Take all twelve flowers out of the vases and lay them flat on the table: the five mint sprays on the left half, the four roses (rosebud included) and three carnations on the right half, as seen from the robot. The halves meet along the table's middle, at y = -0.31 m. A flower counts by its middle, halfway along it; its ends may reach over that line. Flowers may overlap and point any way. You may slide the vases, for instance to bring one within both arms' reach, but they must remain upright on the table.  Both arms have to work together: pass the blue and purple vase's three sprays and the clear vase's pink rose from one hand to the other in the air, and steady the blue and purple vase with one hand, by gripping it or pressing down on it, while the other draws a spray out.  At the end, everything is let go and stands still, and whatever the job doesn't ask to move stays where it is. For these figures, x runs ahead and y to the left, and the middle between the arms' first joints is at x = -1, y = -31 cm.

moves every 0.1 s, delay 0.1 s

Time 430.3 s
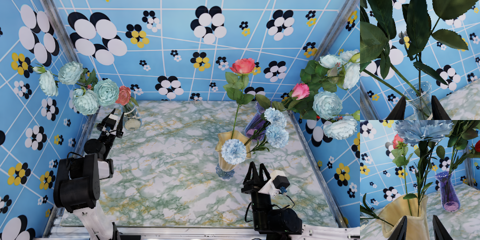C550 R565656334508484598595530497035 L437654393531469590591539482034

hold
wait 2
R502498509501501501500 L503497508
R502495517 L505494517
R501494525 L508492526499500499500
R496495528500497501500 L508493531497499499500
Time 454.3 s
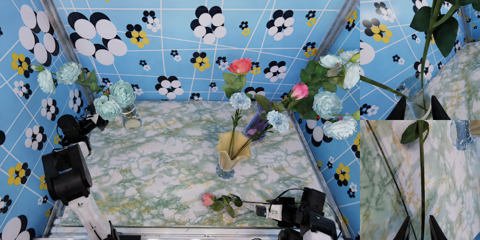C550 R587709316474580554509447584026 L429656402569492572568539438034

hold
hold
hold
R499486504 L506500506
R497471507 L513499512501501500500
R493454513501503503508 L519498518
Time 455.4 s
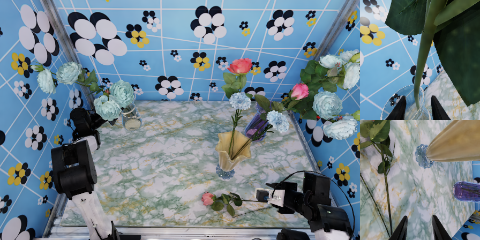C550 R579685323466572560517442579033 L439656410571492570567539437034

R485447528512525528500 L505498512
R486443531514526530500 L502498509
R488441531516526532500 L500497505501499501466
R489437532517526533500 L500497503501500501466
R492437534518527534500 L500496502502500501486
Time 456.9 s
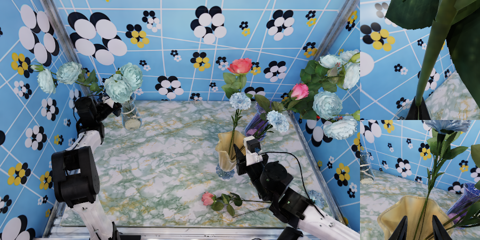C550 R551652353476509597596487525033 L444642413559494580577535446002

R510469527513513524500 L498444507487481493499
R512471518511509517500 L497445505487482493499
R512472510510507513500 L498445502487483493499
R509474503509505511500 L500441496489485493499
R508478501507504509500 L499437491492487494499
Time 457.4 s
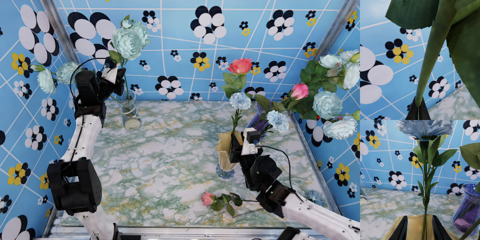C550 R551650361485499599599501515033 L446617417541499591588528460002

R508482501506504508500 L496444489494489494499
R508484501506504507500 L494455490494491494499
R507486501505504506500 L494476495493494494499
R506490501503504504500 L495489498492495494499
R504495500502503502500 L497501500492497495499
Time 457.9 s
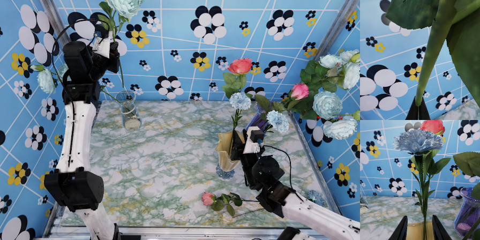C550 R552646361488494599599506513033 L445590414531496595592526471002

R502498500 L499504499494499496499
L500505499496500496499
R499503500 L501503498498500497499
R498504500 L501500498499500497499
R498503500 L501500498499501497499
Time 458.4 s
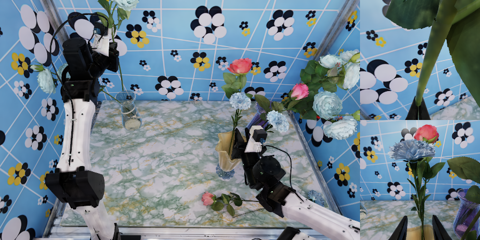C550 R554644361490491599599508510033 L444591414528501596593522472002

R498503500 L501499498
R499503500 L502499498
R499502500 L501499498
R499502500 L501498498
R499502500 L501499498
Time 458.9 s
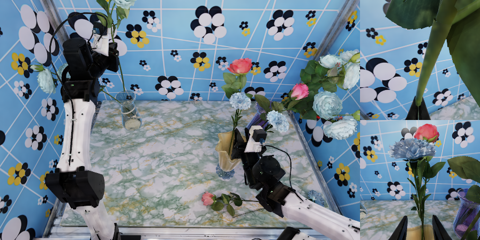C550 R554644361490491599599508510033 L444591414528501596594520472002

R499502500 L501498498
R500502500 L501498498
R500502500 L500498498
L500498498
L500498499
L500498499
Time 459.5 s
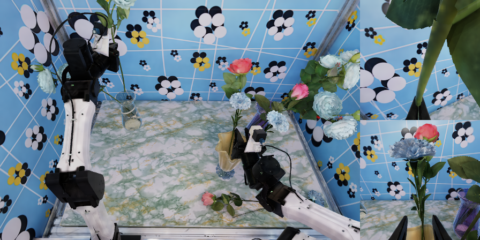C550 R554644361490492599599508510033 L445592414529502596594519471002

L499497499
L499497499
L500497499
L500497499
L500497499
L500497499
L500497499
L500497499
R499500508 L503495487499497502499
R498499517 L507492475496495504499
R496497526 L510495465493493507499
R495488530502499501500 L510499461492492509499
R494481529504498503500 L505515467489490510499
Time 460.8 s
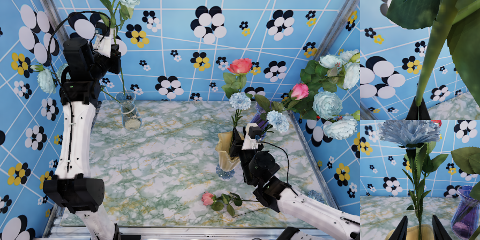C550 R554648367492497600600504508033 L448589407527505596594521473002

R494480527505497503500 L500533475485489512499
R494481523505497504500 L497559486479487514499
R494482520505498504500 L496576494475486516499
R495482514505498504500 L494585498474486518499
R496483510505498504500 L491585497475486519499
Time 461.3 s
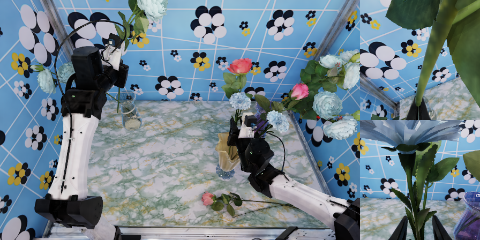C550 R552647376491497600600503509033 L451600397515524596592531478002

R498483505505498504467 L487580496477486521499
R499484504505499504467 L485575495479487521499
R499485503505499504486 L483571494481487522499
R498485502504499504500 L482571494481488522499
R498485502504499505500 L482571494481488523499
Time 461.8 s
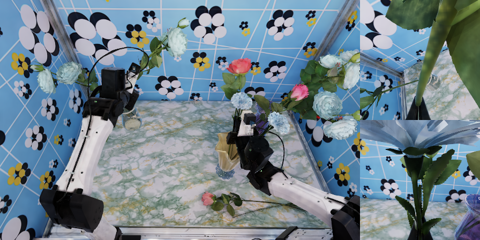C550 R552647378491497600600502509002 L449631396494552585586546478002

R498485502504499505500 L482570494481489523499
R500480501504502504499 L482575495481489523499
R502477500504506503499 L482582496479489523499
R506470499502513502499 L481584495479489524499
R510467499500519500499 L482581494481489524499
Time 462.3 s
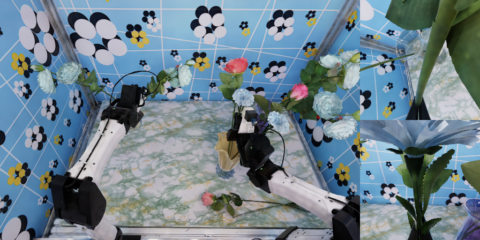C550 R553641379493493600600505507002 L445657393470566569575561474002

R512465498498524498499 L481581492482490524499
R516470498495527496499 L481581491483491524499
R521473500493528494499 L483577492487492521499
R524470501492528493499 L485573493490493518499
R525461503492523494499 L489562496495495513499
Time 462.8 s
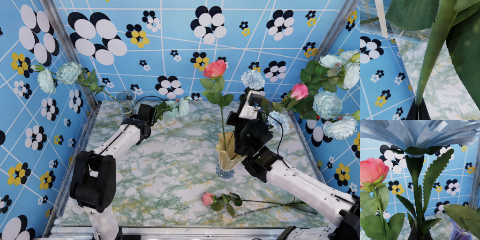C550 R556622379519489598598509482001 L440688389448570549560571463002

R524454504493517495499 L492553499498496509499
R520451505492510494499 L495539500501497506499
R517453508491506493499 L496530501501498504499
R512461509490503492499 L497520499501498503525
R505470509489501491499 L497514498500498504525
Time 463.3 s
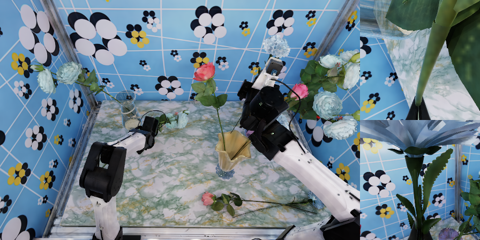C550 R564593381535486592593515467001 L439704389443568547557574463005

R499484507489499491499 L496512495499498504518
R496492507489498491499 L495513493497498504500
R496506506489499491499 L495514492496498504500
R496513506490499492499 L495514491496498504500
R496518506491500493499 L496513491496498504500
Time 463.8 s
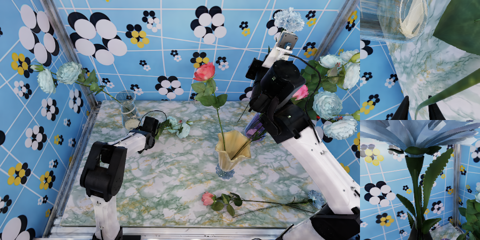C550 R565579381535487593593512466001 L439704390443566548557575465026

R497516505492500494499 L497509493497498503500
R498514504494500495499 L499503497
R498511503495500495499
R499509503496500496499
R499508502497500497499
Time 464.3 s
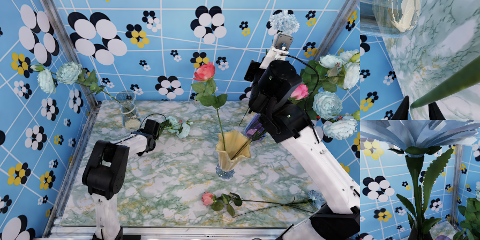C550 R565581382534490593594508466001 L438707389440566545555575464026

R499506502497500498499
R499505502
R499503501
L501499502
L501499502
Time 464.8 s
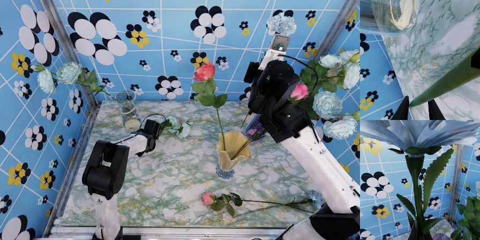C550 R564583383534493594594504466001 L438707388439566544555575463026

L501499502
L501499502
L501499502
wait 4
R495498490499497498499 L508489495
R490498481496493495499 L516479489
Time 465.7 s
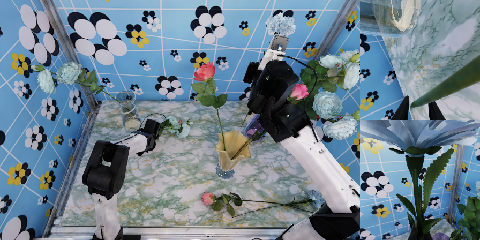C550 R564584383534493594594504466001 L438707388439566545555575464026

R484501468492488491499 L520469486502500498508
R481503455490484488499 L519460484505499497508
R483510450488482486499 L510457491514497492505
R487519452487481484500 L504458498520495488500
R487535459486481483499 L499465505525494484500
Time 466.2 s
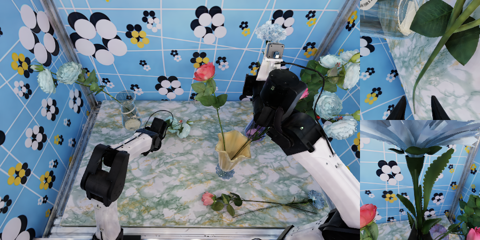C550 R558585371518500598598491482001 L446698385443566549557575466033

R484548464484481481499 L498472509528494481500
R481557466484480481499 L498476513530496478500
R481558467484480482499 L496474517533496477500
R483560466485479484499 L496470520535496476500
R485559465486479485499 L498467522537497476500
